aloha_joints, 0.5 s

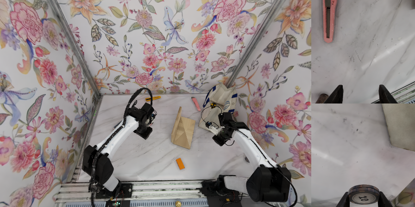R joints -3 76 58 -61 8 -40, 250 -334 115, 18 -14 -97, 58 -78 23, 39. L joints -32 94 88 -78 0 3, 268 137 169, 9 -7 -99, -57 -82 1, 49. Camera -89 79 899, 63 -2 -77, -2 -100 1
[-0.562, 1.648, 1.536, -1.353, 0.002, 0.057, 0.51, -0.052, 1.326, 1.012, -1.072, 0.134, -0.693, 0.40]

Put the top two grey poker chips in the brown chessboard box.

[-0.562, 1.648, 1.536, -1.353, 0.002, 0.057, 0.51, 0.327, 1.759, 1.351, -1.052, 0.292, 0.179, 0.29]
